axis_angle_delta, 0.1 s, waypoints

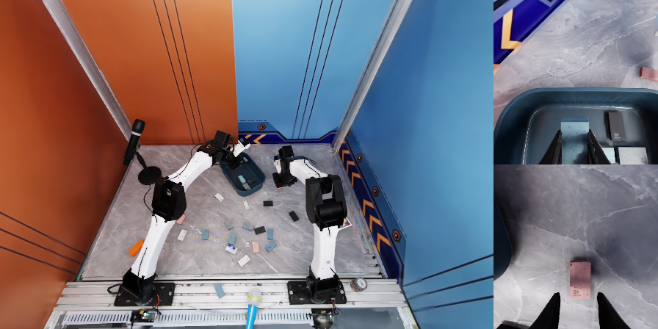R 455 -226 39, 29 9 -95, 26 -97 -1, 38. L 549 -40 102, 38 -61 -69, -85 -53 0, 23. Camera -126 -61 874, 64 0 -76, -1 -100 -1

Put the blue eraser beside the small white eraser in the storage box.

right position: 0.3 -0.1 -2.4; rotation: -0.62 0.05 0.79 0.3; gripper: 3.8
left position: 0.5 -0.5 -4.7; rotation: 0.75 0.66 -0.04 0.9; gripper: 1.2
